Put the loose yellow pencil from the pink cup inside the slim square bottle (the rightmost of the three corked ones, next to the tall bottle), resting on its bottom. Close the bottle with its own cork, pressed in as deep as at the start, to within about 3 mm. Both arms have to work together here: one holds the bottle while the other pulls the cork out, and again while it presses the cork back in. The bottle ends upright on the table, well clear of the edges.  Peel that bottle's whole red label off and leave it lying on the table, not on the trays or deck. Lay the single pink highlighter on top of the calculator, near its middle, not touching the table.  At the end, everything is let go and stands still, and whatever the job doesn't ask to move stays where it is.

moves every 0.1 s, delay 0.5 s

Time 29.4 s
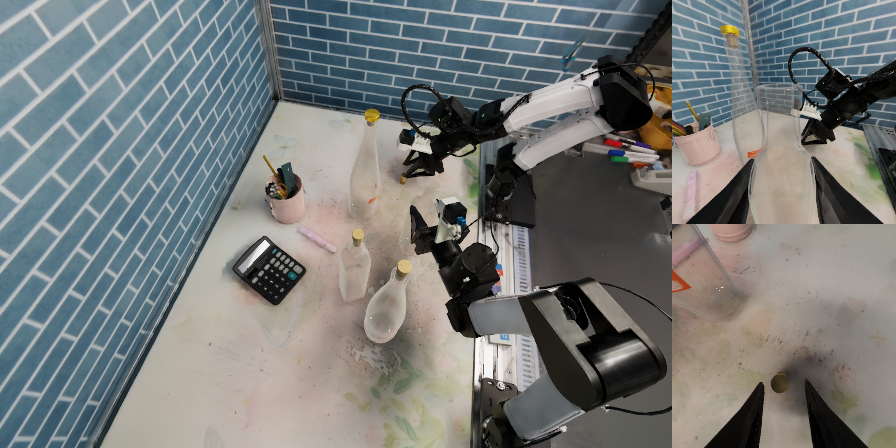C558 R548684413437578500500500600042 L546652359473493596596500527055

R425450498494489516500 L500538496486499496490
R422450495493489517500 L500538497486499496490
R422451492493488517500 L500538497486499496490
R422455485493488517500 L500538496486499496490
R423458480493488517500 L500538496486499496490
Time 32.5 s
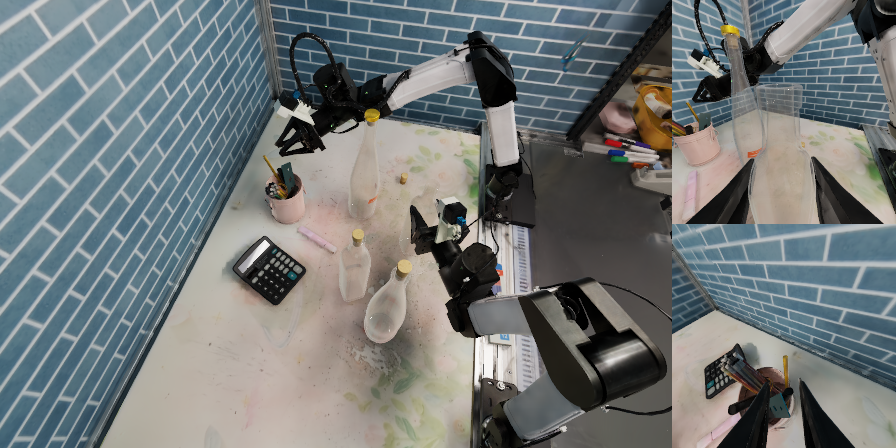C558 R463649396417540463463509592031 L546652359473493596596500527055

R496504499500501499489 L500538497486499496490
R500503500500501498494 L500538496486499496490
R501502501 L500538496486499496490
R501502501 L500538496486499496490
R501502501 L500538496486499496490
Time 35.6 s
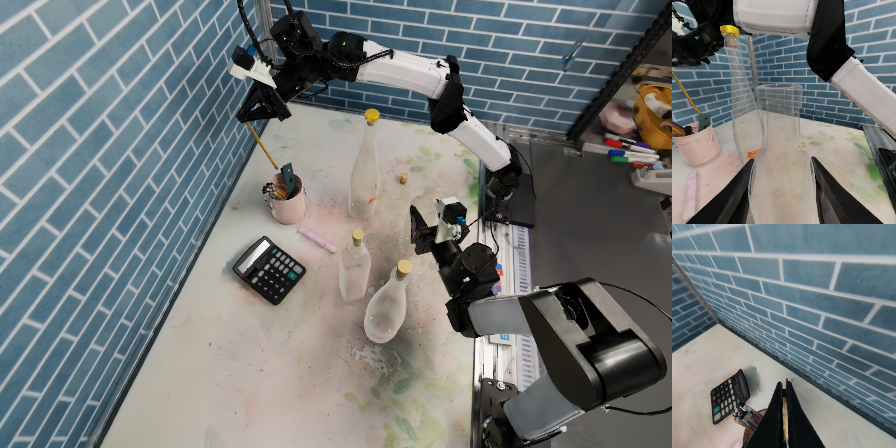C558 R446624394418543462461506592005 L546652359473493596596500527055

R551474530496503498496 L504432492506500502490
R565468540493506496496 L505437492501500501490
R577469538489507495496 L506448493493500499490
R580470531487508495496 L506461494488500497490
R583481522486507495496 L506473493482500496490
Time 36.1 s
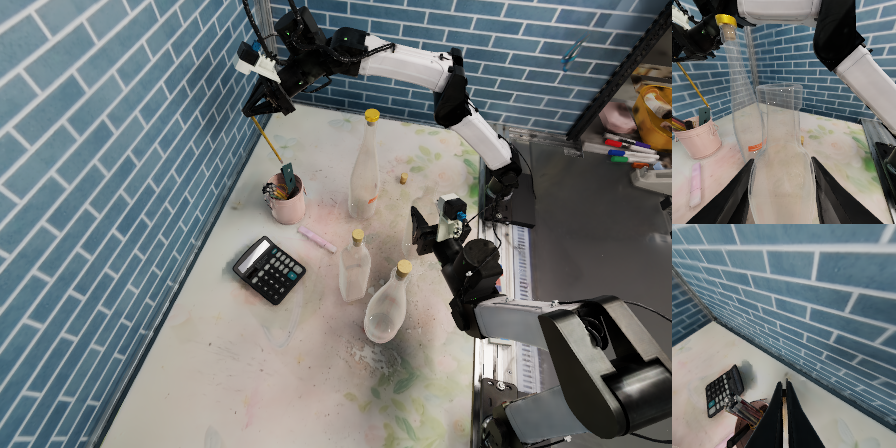C558 R448625399418545464463507593005 L546652358473501596596500527055

R583490517486507495497 L507481492479501495490
R584497512483508496496 L508483490478501495490
R583498508481509497496 L508481490478501495490
R578498498476511498496 L509480491479501496490
R572497491472513500496 L509483492478502495490
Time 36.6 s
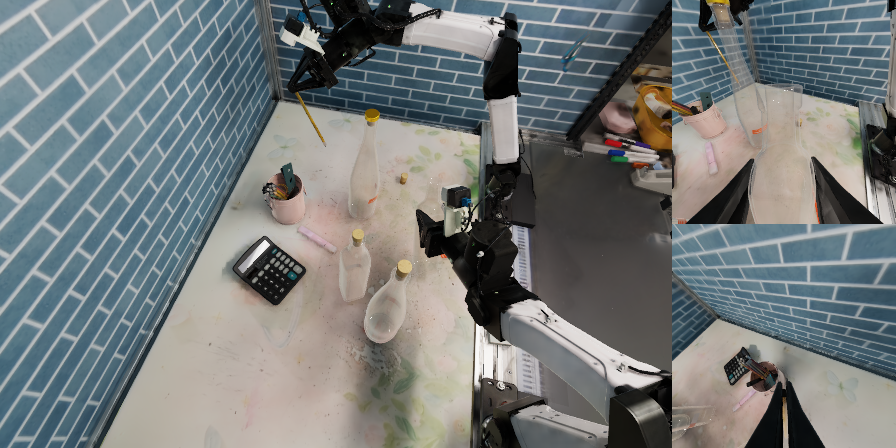C558 R472620414420551467473519595005 L548648353474524593596500527055

R562498481467513502497 L508488493478501495490
R554499477464514504497 L507490492478501495490
R545497474463514506496 L507488495484501497490
R540496474462514507496 L505485497489502498490
R533494477466512507496 L503481503497501500490
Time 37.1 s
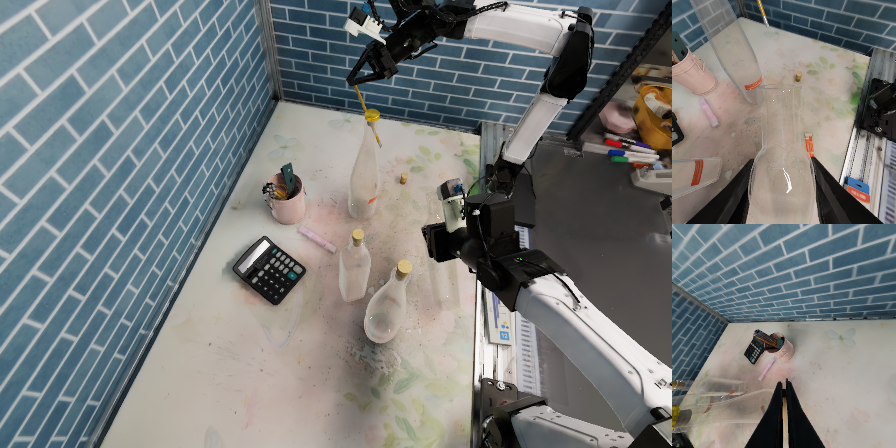C558 R508621420420551469492543590005 L552655344481569570596499526055

R528494480469510507496 L500478509504501502490
R519497481478507505496 L499476515509501503490
R513502480485504504496 L498474518511501504490
R507504480492502503496 L497473520512501504490
R505508482497502502496 L497473521512501504490
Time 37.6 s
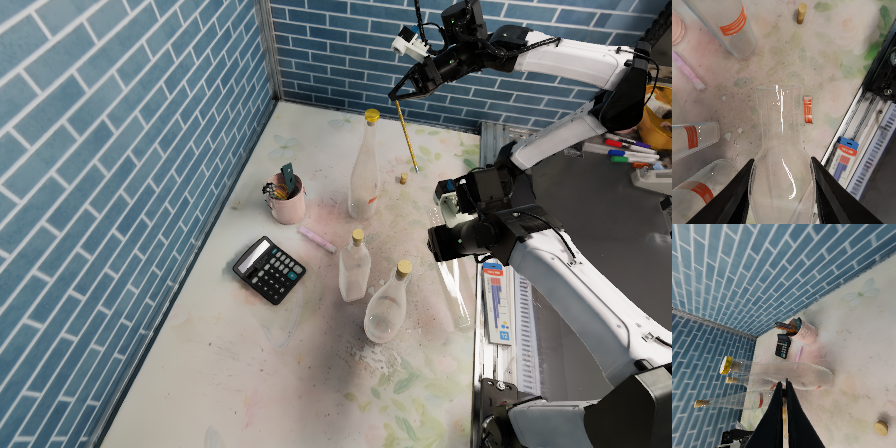C558 R530624410413536467508577563005 L555660336490591541597499526055

R503506491499503502497 L497475520512501504490
R501503499501504502497 L497481516510501503490
R500501505501504503497 L497487510507500503490
R500501504502503503497 L497490505505500502490
R500501502502502503497 L498492503503500502490
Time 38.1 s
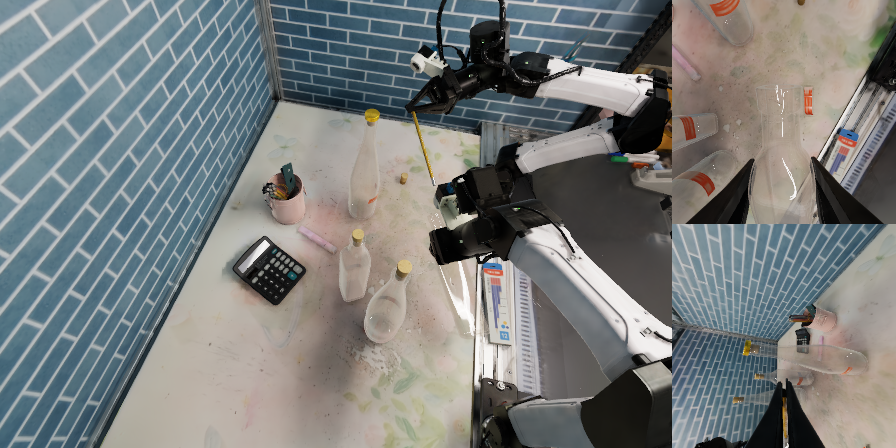C558 R538625400410525465509590542005 L556660335491593537597499526055

R500502502502501502497 L499494502
L499497501
hold
hold
hold
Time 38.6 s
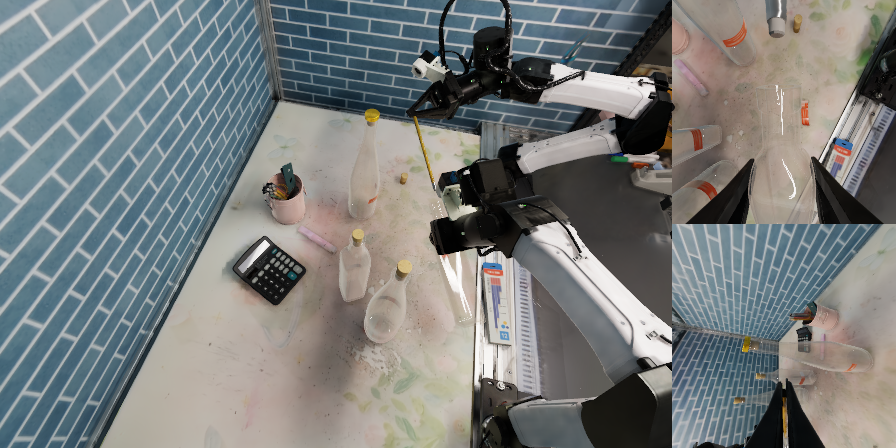C558 R538625398409524466509591541005 L555655339490589544597499525055

hold
hold
hold
R500506497500499498497
R499510494499498497497
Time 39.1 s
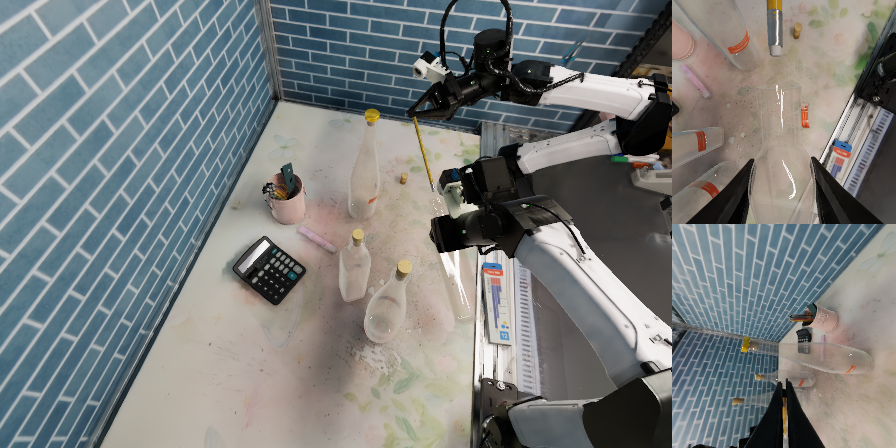C558 R538626399408523467508591542005 L555654340489588545597499525055

R499510494499498497497
R499506495
R497505493499497498497
R495507489499495496497
R492510485498493495497
R491511484498493494497
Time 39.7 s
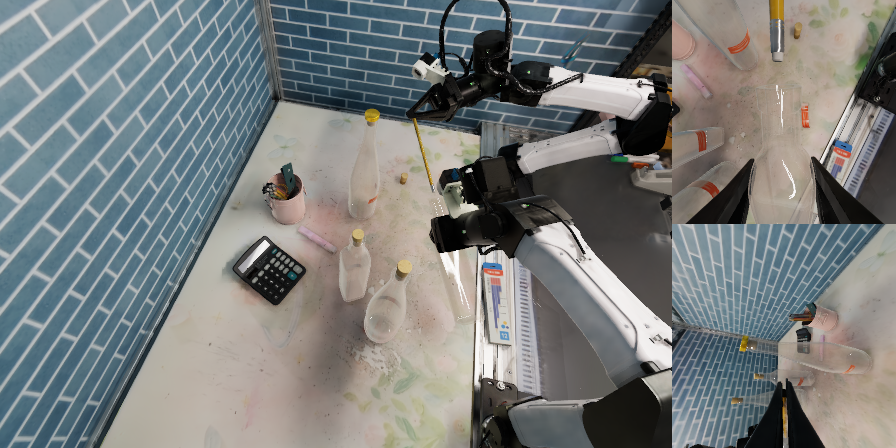C558 R538627398409524466508590542005 L555654340489588545597499525055

R494506489499495496497
R497499494
R499495498
R500493499
R499493499
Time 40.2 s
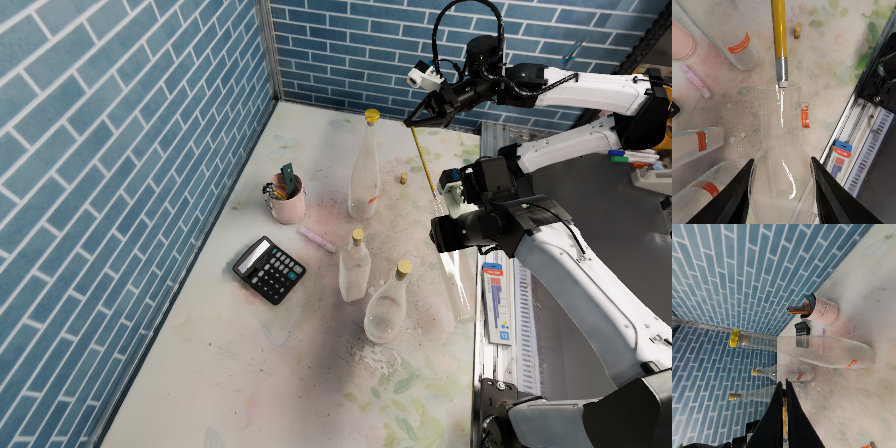C558 R537630394412528462510590541005 L555654340489588545597499525055

R499493499
R500494499
R500495499
R500499498
hold
hold
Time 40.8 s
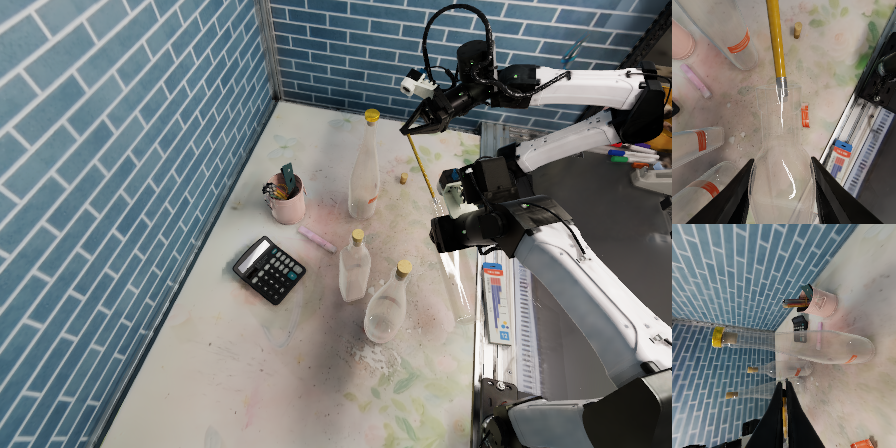C558 R535633393414530459513591541005 L555654339489588545597499525055

hold
hold
hold
hold
R503501503500510500497
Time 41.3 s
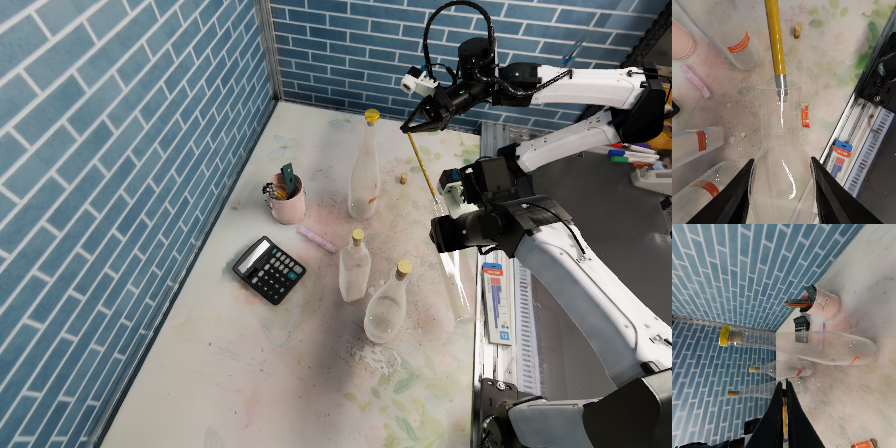C558 R535631392414530458511590541005 L555654339489588545597499525055

R507503506500519501497
R512503500500520503497
R515507498500520503497
R510509493499517503497
R507509488498515504497
R505512481496512504497
R504511479495511505497
R503511477494509504497
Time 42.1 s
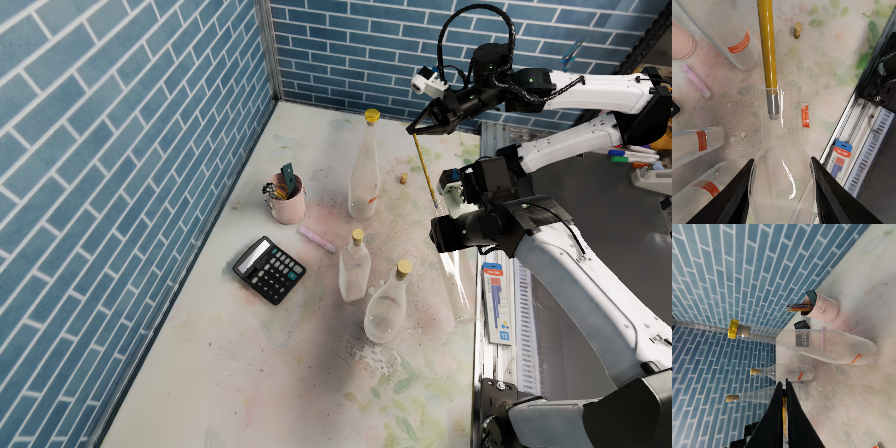C558 R538630390410528465511590543005 L555654339489588545597500525055

R503510476494509504497
R504512475496505503497
R505515472497501501497
R505514478498500501497
R505515480499499500497
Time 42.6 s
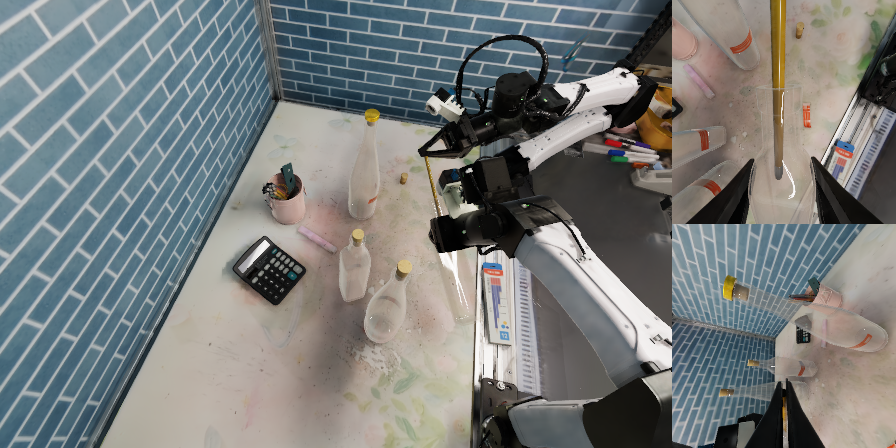C558 R544635376408525471510589544005 L555654339487588545597501526055

R502511490
R500507497
R498504503498503501521
R499505503499503501521
R499505503499502500516
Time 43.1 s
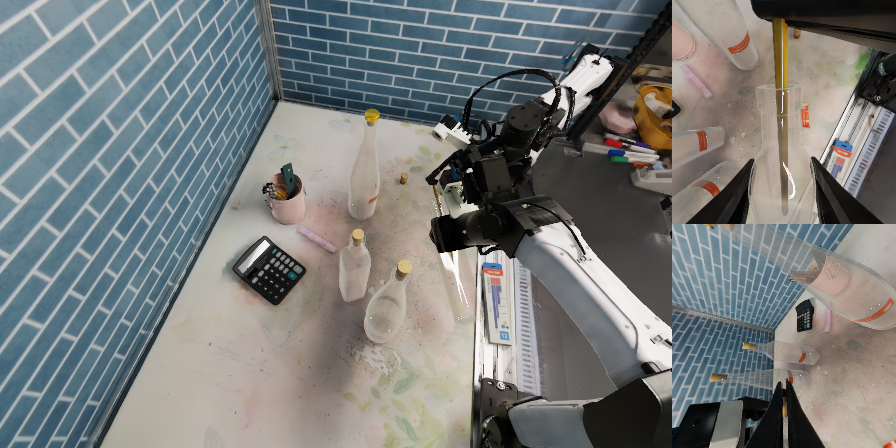C558 R547640363409526468510589545005 L555654339488588545597500525055

R499507503
R499507503
R499505502
R506497510
R512490519
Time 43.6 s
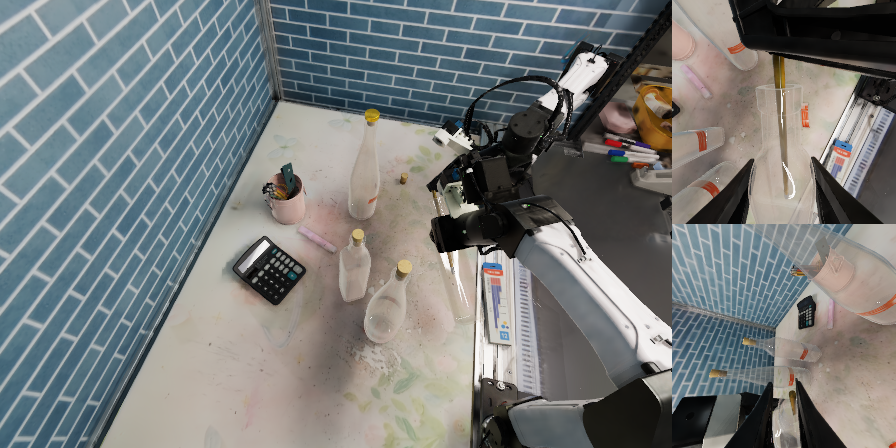C558 R548641360409526467508589545024 L555654339489588545597500525055

R515493529504501499500
R514497534509500497500
R507517536522498493522 L496489512514500503490
R502532536532495488522 L492477524527499507490
R500544535539490485512 L492470524534499509490
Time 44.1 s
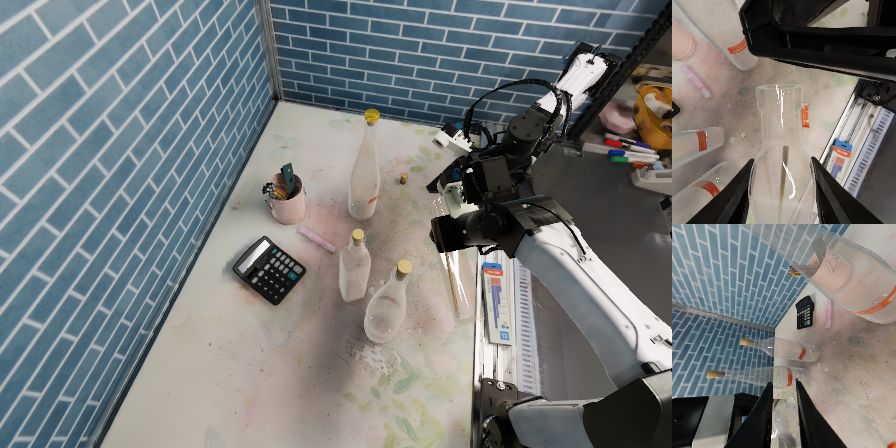C558 R549642361409525468509589544024 L555654339489588545597500525055

R501549531541485483500 L493461524537499510490
R503554529542480481500 L492457522538499510490
R504558529542477479500 L492457521537498510490
R507561532540475478500 L492456520537498510490
R510561533538473478500 L493452519538498510490
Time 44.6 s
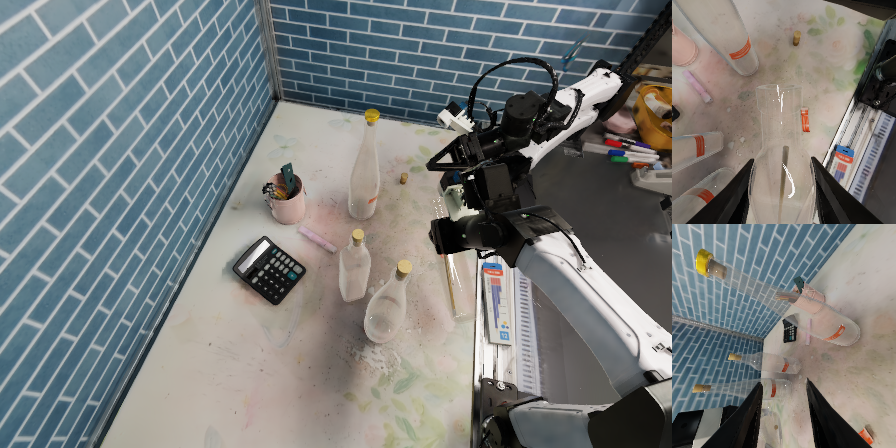C558 R550644379408532480516581556045 L555655341487584553597500525055

R511555532534471480500 L493444518543498511490
R511549531531470482500 L494437516546499512490
R509538523524472487500 L495435512549499512490
R505528516519474491500 L496433508551499513490
R501513504512480497500 L496438505547498512490
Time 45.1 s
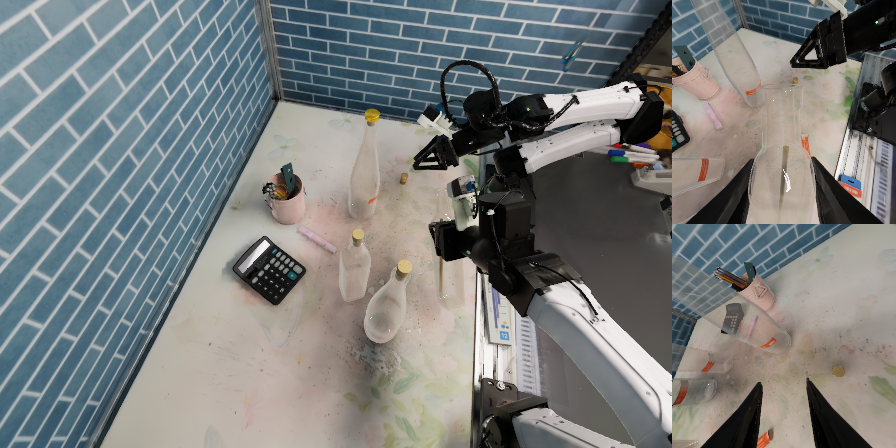C558 R549664399421561496526539588045 L554649344479560577597500526055

R497502498507485501500 L497440502544498511490
R497497495503490502500 L497453502537499510490
R498498494500493501500 L498469501531499508490
R500499494499495501500 L499493501522499506490
R500499494498495501500 L499509502515499504490
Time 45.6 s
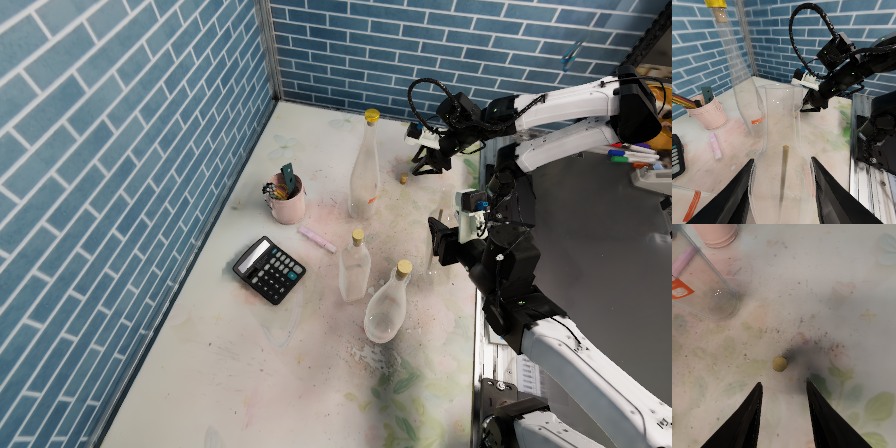C558 R554682413440580502512507599045 L553645346475531592596500526055

R500499495498497500500 L499497501514499504490
R501499497 L499478500516499505490
R501500498 L500477498512500504490
L500477498511500503490
L500477499511500503490
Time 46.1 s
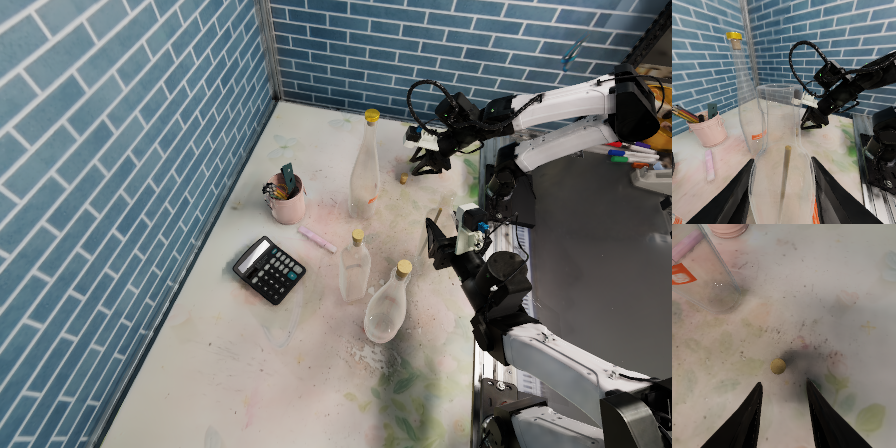C558 R553683413439579501501500600045 L552649347473507596596500527055

L500477499511500503490
L500478499510500503490
L500480499509500503490
R499498501 L501482499508500503490
R499498501 L500486499506500502490
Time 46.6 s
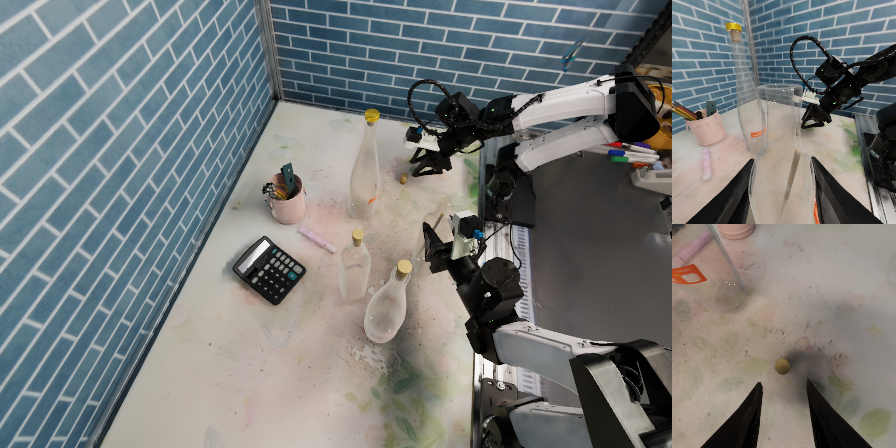C558 R553683412439579498498501600045 L551652348472503596596500528055

R498498501 L500491499504500501490
R498498501 L500496500
R498498501
R499498501
R499499501 L500502500
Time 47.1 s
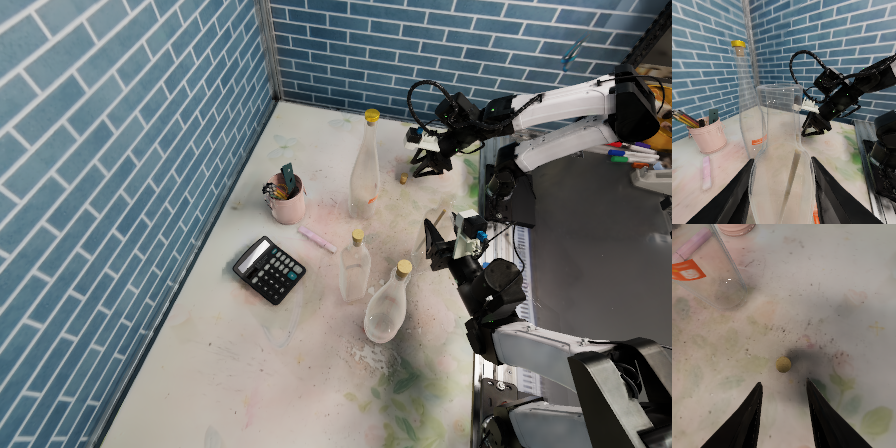C558 R553683412440580498498501600045 L551647348472496596596500528055

L500502500
L500502500
L500502500
hold
L500502500
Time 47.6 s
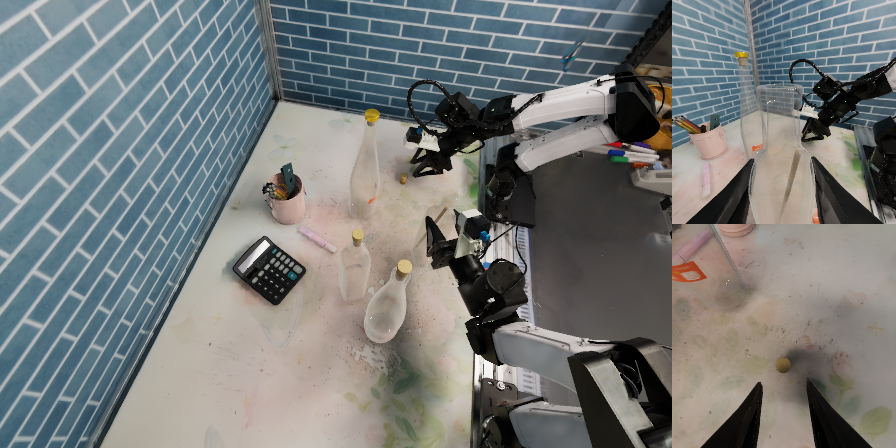C558 R553683412440580498498501600045 L551645348473493596596500528055

hold
hold
hold
hold
hold
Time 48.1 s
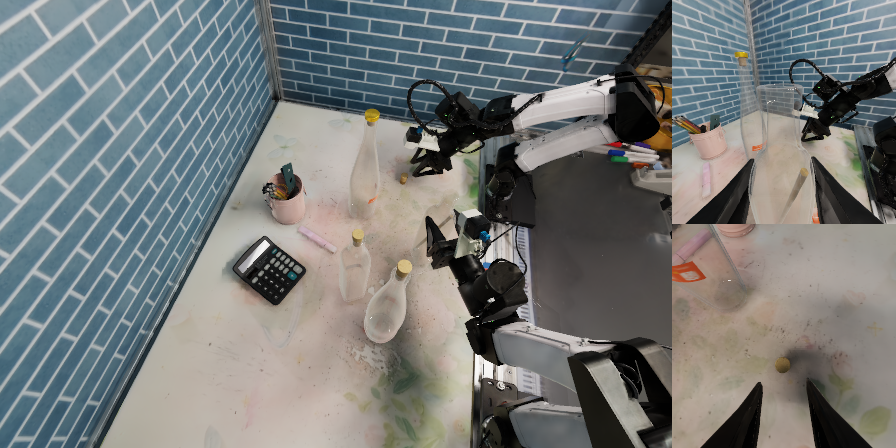C558 R553683412440580498499501600046 L551645348473493596596500528055

hold
hold
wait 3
R494506499
R489513499
R485517499
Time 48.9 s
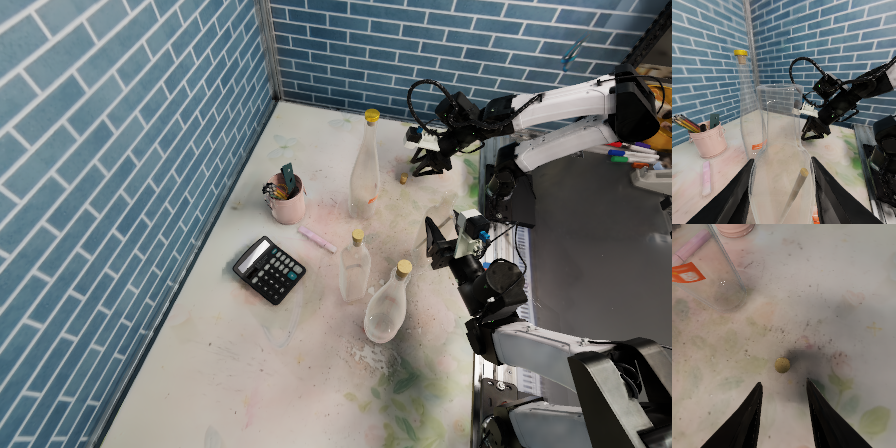C558 R553683412440580499499501600046 L551646348472494596596500528055

R485520497
R488518498
R490515499
R496511499501500502486
R500508498501500501486
R503506497500499501491
R505507497
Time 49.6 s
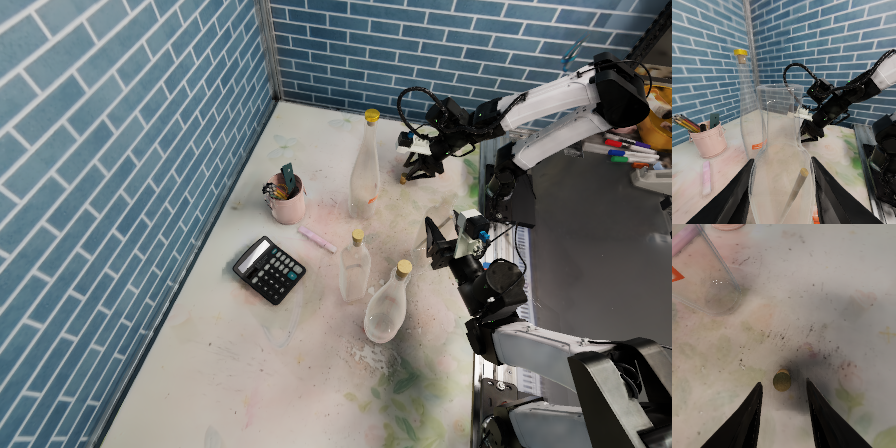C558 R549687412441581498499502600046 L551646348472494596596500528055

R506508496
R507509495
R506507496499499498469
R504504497499499499469
R501502498500499499483
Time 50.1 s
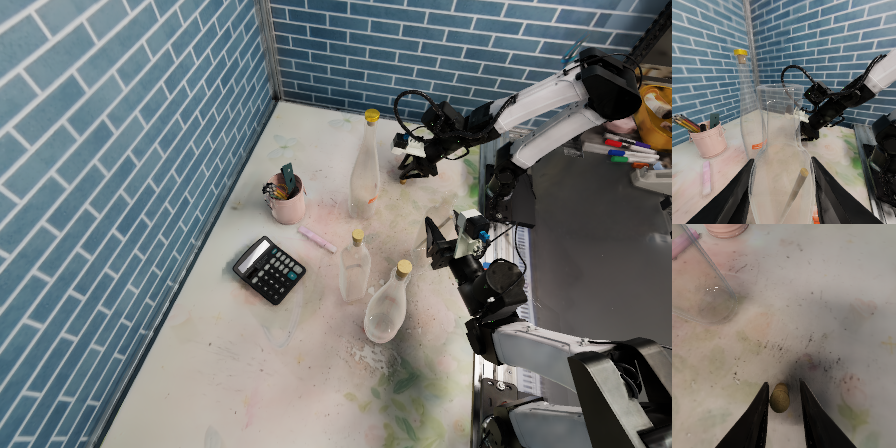C558 R545689413438579500500500600032 L551646348472494596596500528055

R501502498500499499482
R502502498500499499482
R501487497 L500505500
R501473496 L500511500
R498455486500495499490 L500514500
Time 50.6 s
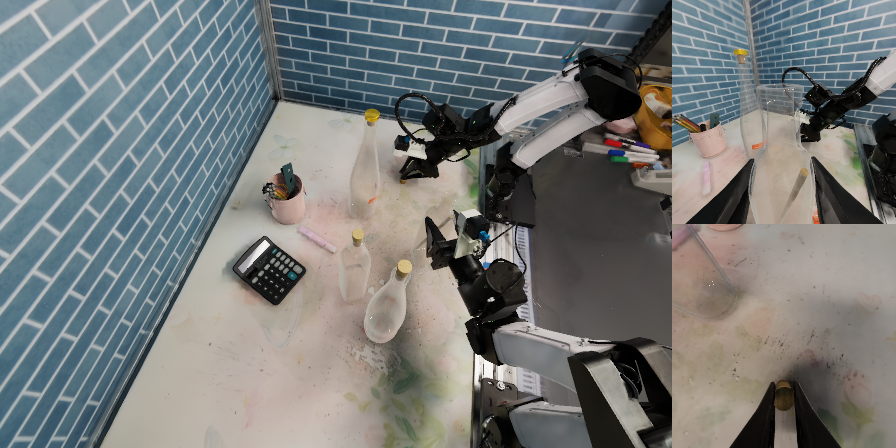C558 R546690412439579499500500600019 L551646348472494596596500528055

R494443478500492500490 L500514501
R497440464500487498490 L500514500500500500490
R503444457499486495490 L500514500500500500490
R507444454499486493490 L500523499495500499490
R509443455500487493490 L500532498490500498490
R511442456501487494490 L501540497486500497490
R513443457501487495490 L501547496482500496490
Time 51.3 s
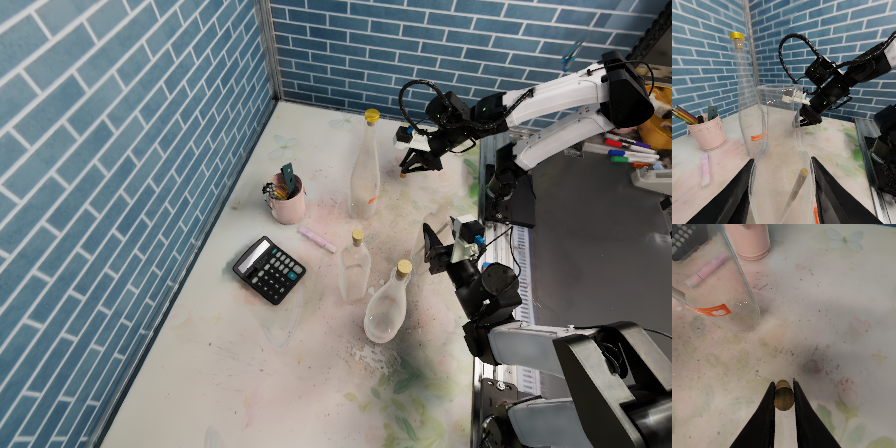C558 R544676407436576494491500600019 L551652348472496596596500528055

R515444459502488495490 L501547496482500496490
R515444459502488496490 L500547496482500496490
R515444458502488497490 L501546496483500496490
R514445458502488498490 L501546496483500496490
R515453455502487498490 L501546497482500496490
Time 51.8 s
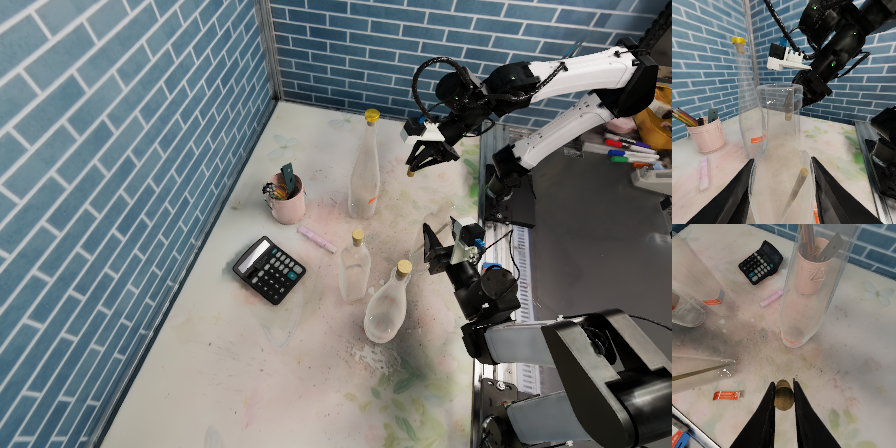C558 R542650385440576477465500594019 L551652348473493596596500528055

R515461452502487498490 L501546497482500496490
R514479457503489496490 L501546497482500496490
R511492463504491495490 L500545497483500496490
R506505480504497496490 L500544498483500496490
R502511492503500498490 L500544498483500496490
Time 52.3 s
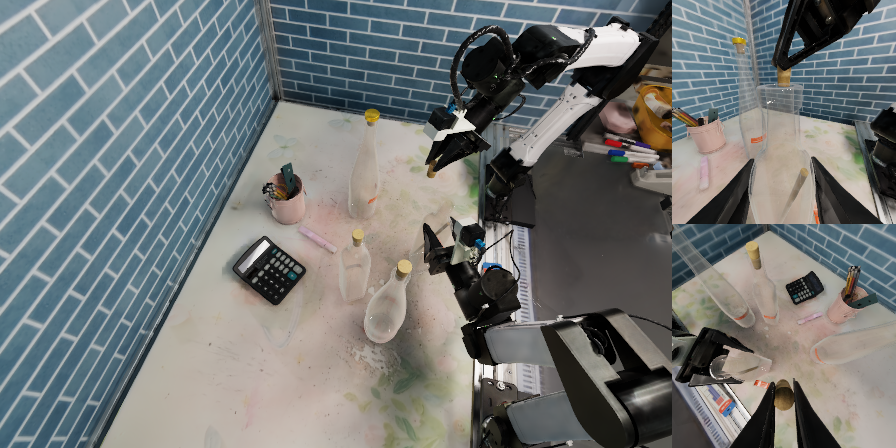C558 R546626363447576462442500582019 L552652347473493596596500528055

R499512502 L501544499482500496490
R498515504500503501490 L500544499482500496490
R497506503499503503490 L500544499482500495490
R496496502498503504490 L500544499482500495490
R496497502500503502490 L501544499482500496490
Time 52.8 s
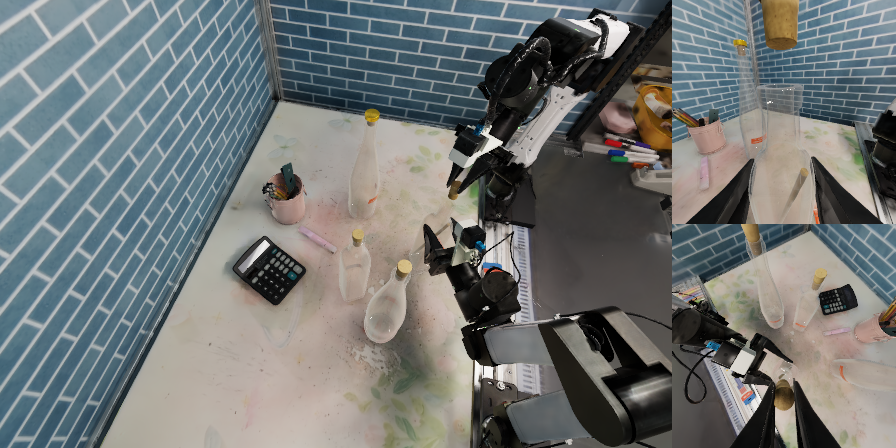C558 R551621345459579455428501569019 L552651347473492596596500528055

R496497502500502502490 L501544499482500496490
R496497502 L500544499482500496490
R496497502 L500544499482499496490
R497497502 L500544499482500495490
R497497502 L500543499482500495490
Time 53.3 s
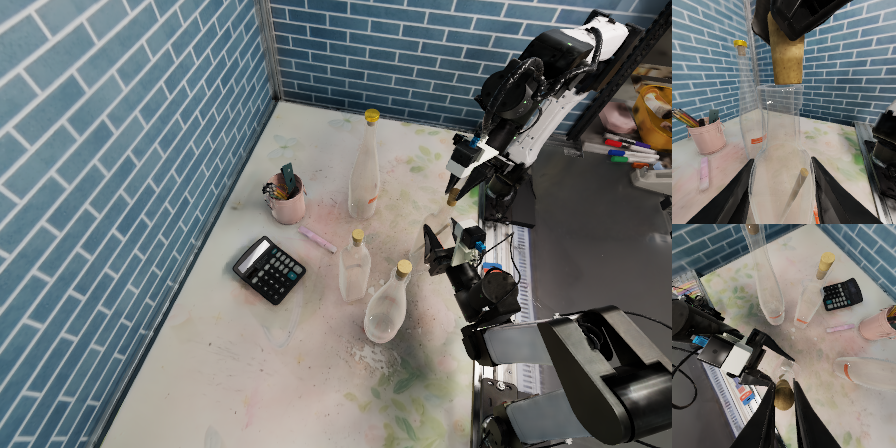C558 R551626345459580456428502570019 L552651347473491596596500528055

R498497501 L500544499482500496490
R499498501 L500544499482500496490
R499498500 L500544499482500496490
R500498500 L500544499482500496490
R500498500 L501544499482500495490
L501544499482500495490
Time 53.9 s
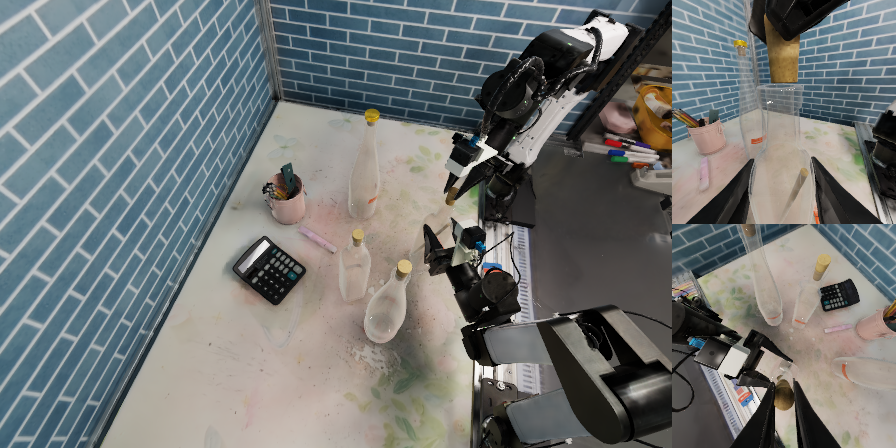C558 R551625345458580457429500570019 L552651347473491596596500528055

L500544499482500495490
L500543499482500496490
L500544499482500496490
L501544499482500496490
L500544499482500496490
L500543499482500495490
L500544499482500495490
L501544499481500495490
L501544499481500496490
R500499498 L500544499481500496490
R499499496 L500544499482500496490
R499499496 L500544499481500495490
R499499497 L500544499482500495490
R500501497 L500544499481500495490
R500502497 L500544499481500496490
R500502497 L501544499481500496490
R500502497 L501544499481500495490
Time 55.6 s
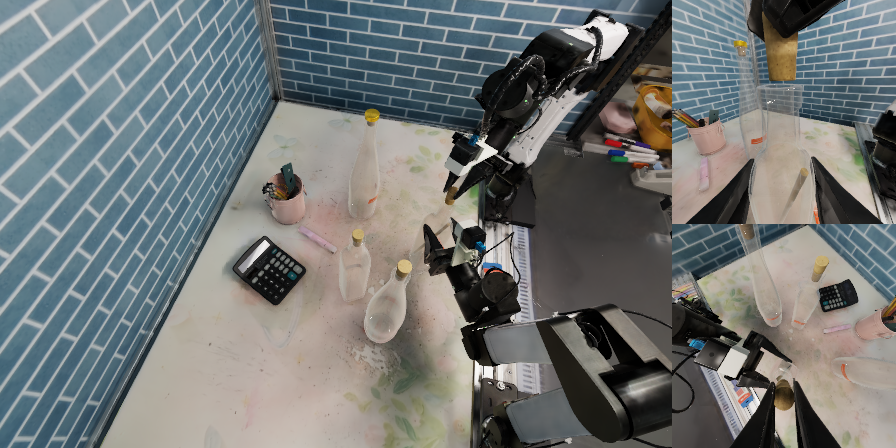C558 R550625345457579457430500571019 L552651347473491596596500528055

R499504497501499499490 L500544499482500495490
R499507498502499498490 L500544499482499495490
R498509498502499497490 L500544499481499496490
R499510498502499497490 L500544499481500496490
R503519502505500494490 L500544499481500496490
R507528507508500491490 L500544499482500495490
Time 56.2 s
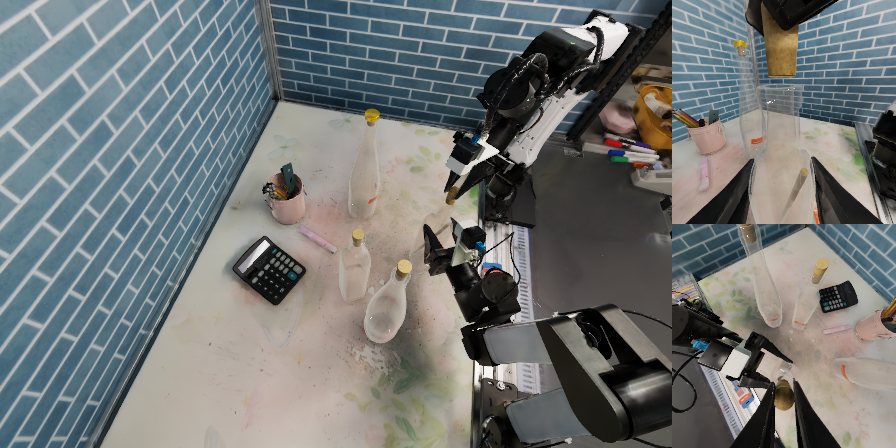C558 R551624345457579457429500571019 L552651347473491596596500528055

R513538511512500487490 L501544499482500495490
R518547515515500483490 L500544499481500495490
R523550520517500481490 L500544499481500496490
R528558525520500477490 L500544499481500496490
R530558527521500476490 L500544499481500495490
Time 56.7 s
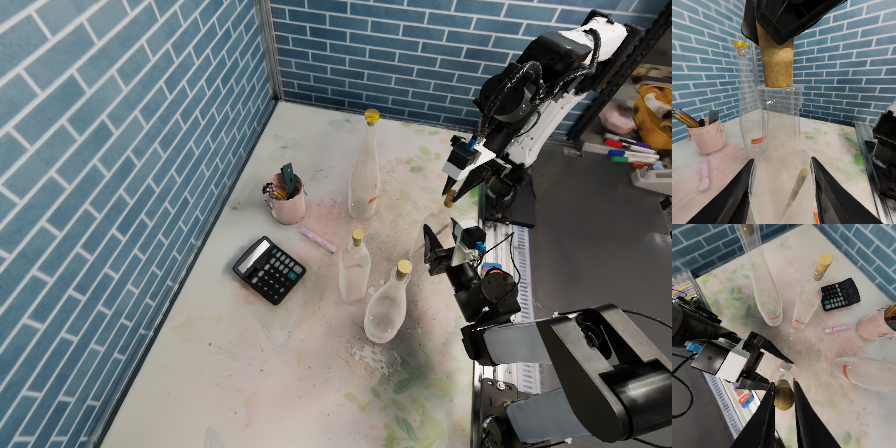C558 R550626344459581458429501571019 L552651347473491596596500528055

R533560530522500475490 L500544499482500495490
R533559530522500475490 L500544499481500495490
R533558530522500475490 L501544499481500496490
R533557530522500475490 L501544499481500496490
R534556531522500475490 L500544499481500495490
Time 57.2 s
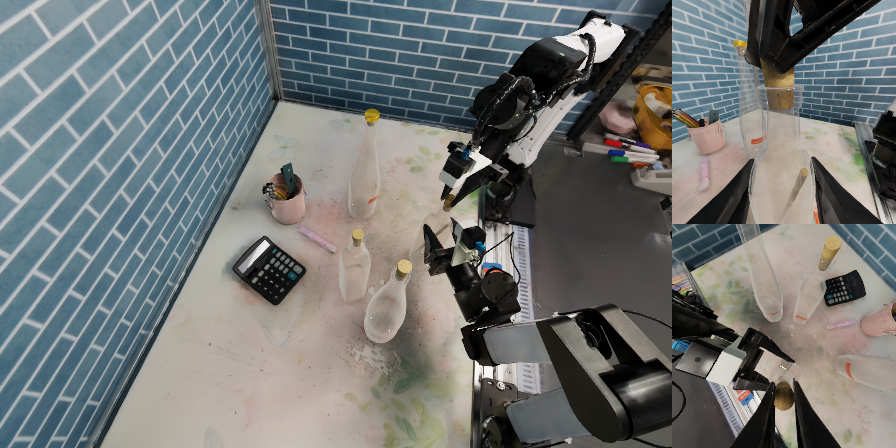C558 R550629344461583460429501571019 L552651347473491596596500528055

R534556531522500476490 L500544498482499495490
R534556531521500476490 L500544499482500495490
R534556531522500475490 L500544499481500496490
R534557530522500475490 L500544498481500496490
R524541522515500483490 L500544499481500496490
R515525514508500490490 L501544499482500495490
R507513507503500496490 L501544499482500495490
R499503499499500501490 L500544499482500495490
R501505500500500501529 L499522499491500498490
R501505501500500500529 L499500500500500500490
R501505501500500500524
R501506502 L500503501
R505493505 L500503502498500500532
R508480508 L500503502498500500532
R499469511499505498500 L500503502498500499527
R488464511497509498500
R464485511496519495500 L501496496498500499500
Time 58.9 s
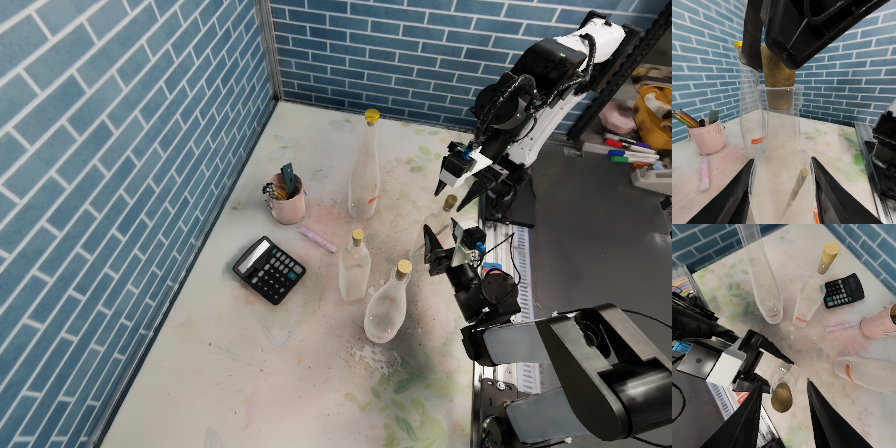C558 R550629344460582459429501571046 L552651347473491596596500528055

R445505513496526492500 L503494491496500499500
R434528513498530491500 L504492486494500498500
R429536512498531492500 L505494483493500498500
R430541512498530494500 L504502484490500497500
R429542514497529496500 L504509484487500496500
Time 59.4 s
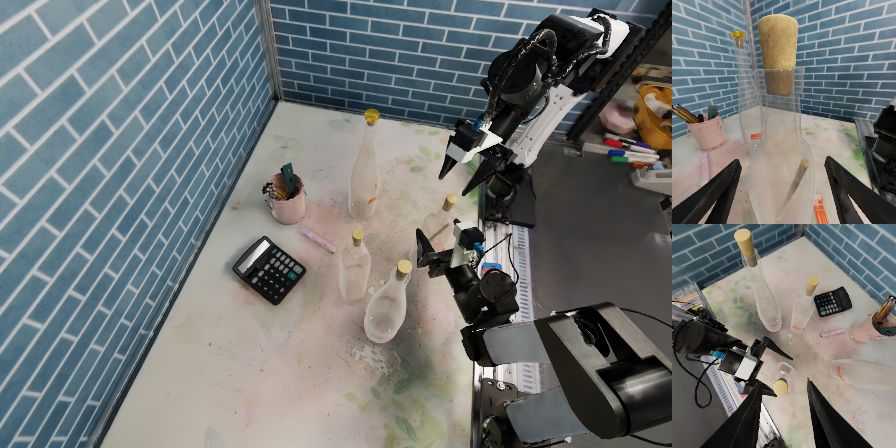C558 R547617345455578457433502574046 L552654347472495596596500528085

R430544515497529498500 L505511485486500496500
R430546515497528499500 L505511484486500496500
R433549516497528500500 L505512484486500495500
R434551517497528500500 L505511484486500495500
R442556519497528500500 L505508486488500496500
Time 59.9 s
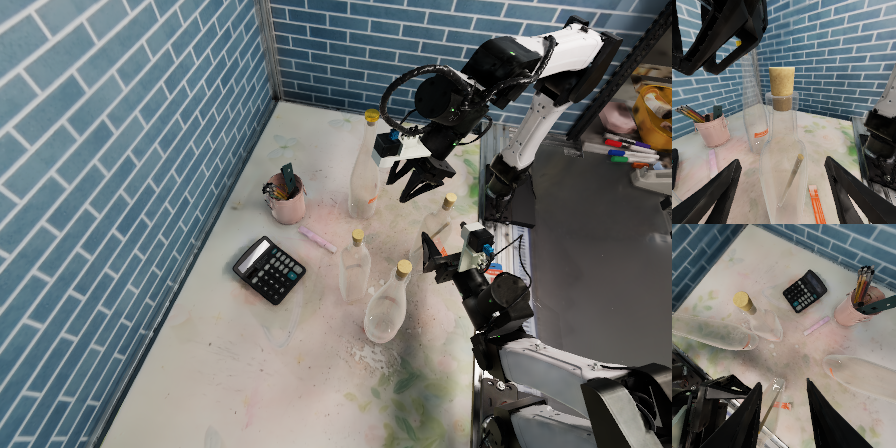C558 R524630349452584473464509593046 L553649341472499596596501528085

R448559519498528501500 L505504488490500496500
R466563517501525502500 L503499494493500497500
R480566514504523503500 L501496498496499498500
R495559512507518503500 L500493501
R502552510508514503500 L500490502
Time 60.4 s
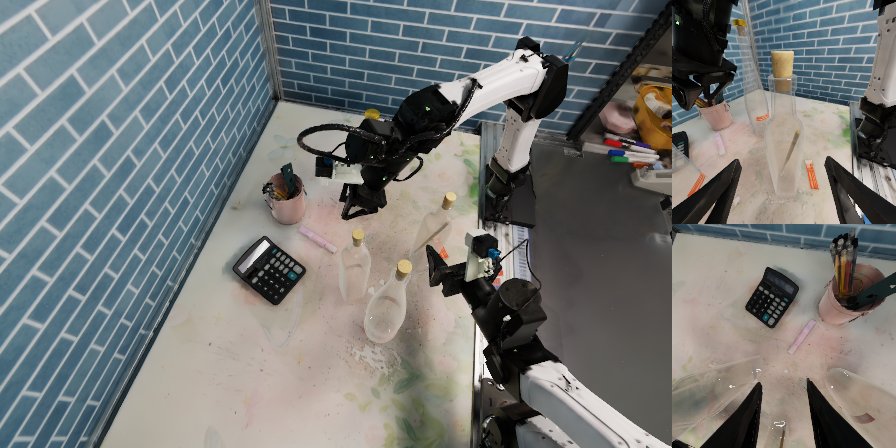C558 R503650353451586488494511599046 L555651335473512595596501528085

R502532505506509503500 L499486503504499500500
R500517504504505503500 L499484503505500500500
R497509505503504502500 L499484503505500500500
R500510507503503500500 L500487502504500500500
R503511507503502498500 L500492501
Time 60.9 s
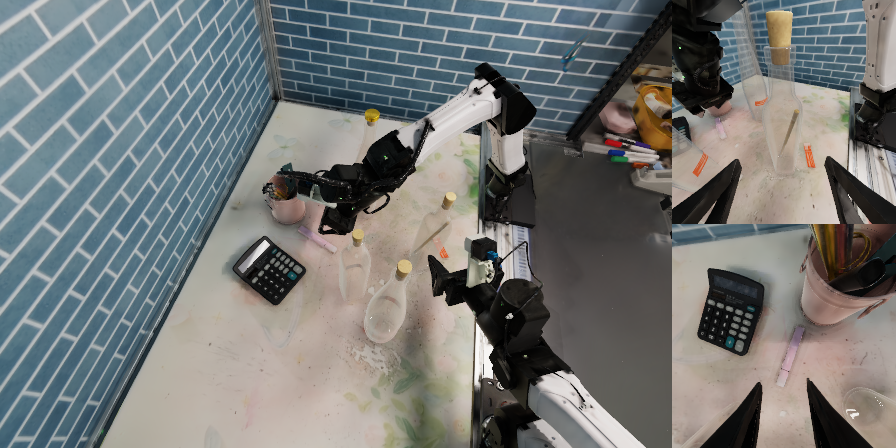C558 R492674359450586504523509597046 L556656331473525593596501527085

R504512506504502497500 L500497500
R504512506503501497500
R504511505503501497500
R504507503
R502503502
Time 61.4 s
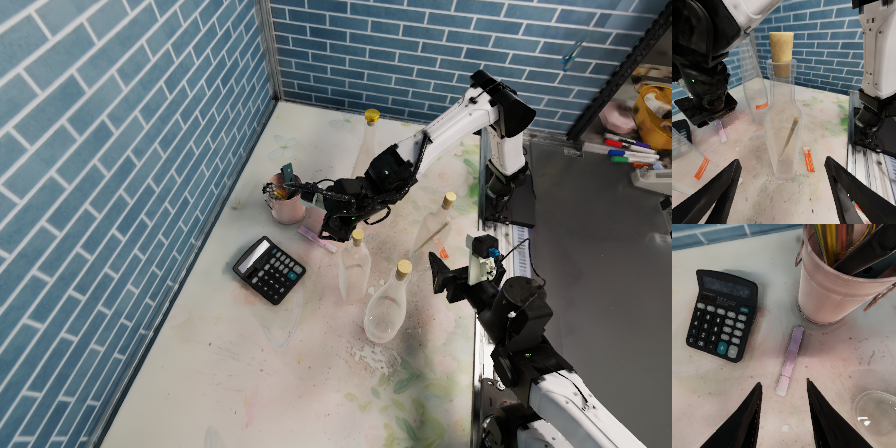C558 R491679358446583509528508596046 L556653332473522594596500528085

R502501501
hold
hold
hold
hold
